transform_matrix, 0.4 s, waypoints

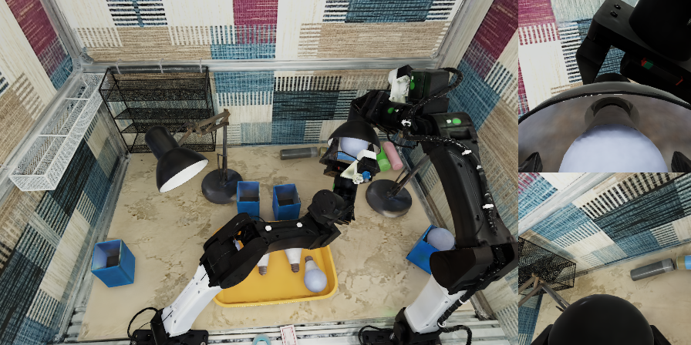R 457 -192 417, 80 41 -44, 8 -80 -60, 59. L 373 -161 371, 84 -23 50, -13 -97 -23, 86. Camera -163 71 886, 65 0 -76, 1 -100 0
right matrix: 0.595 0.076 0.800 0.457 -0.444 -0.798 0.406 -0.192 0.669 -0.598 -0.441 0.417; gripper: 0.059
left matrix: -0.530 -0.131 0.838 0.373 -0.124 -0.965 -0.229 -0.161 0.839 -0.226 0.495 0.371; gripper: 0.086

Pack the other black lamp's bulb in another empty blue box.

right gripper: 0.040
left matrix: -0.541 -0.142 0.829 0.375 -0.140 -0.957 -0.255 -0.166 0.830 -0.254 0.497 0.369
